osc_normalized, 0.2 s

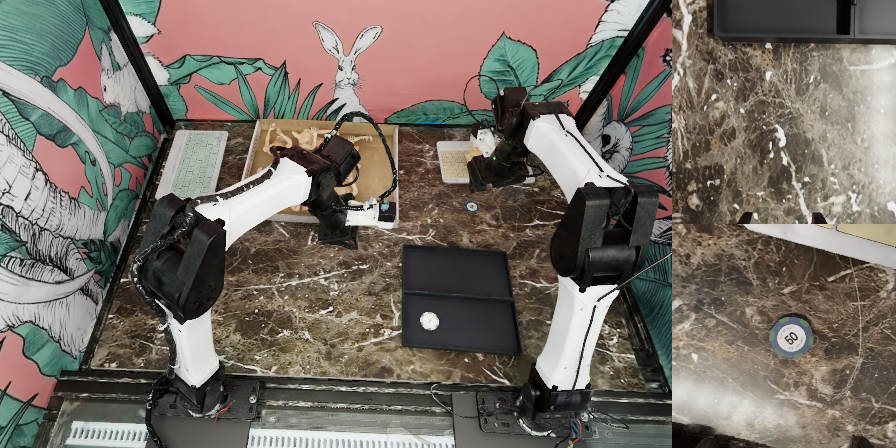R 450 -255 119, 18 2 -98, 27 -96 3, 58. L 298 38 118, -3 -41 -91, -100 3 2, 27. Camera -119 46 831, 54 3 -84, 5 -100 -1

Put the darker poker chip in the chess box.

[0.020, -0.015, -0.042, -0.001, 0.000, -0.004, -0.28, 0.000, 0.000, 0.000, 0.000, 0.000, 0.000, 0.40]
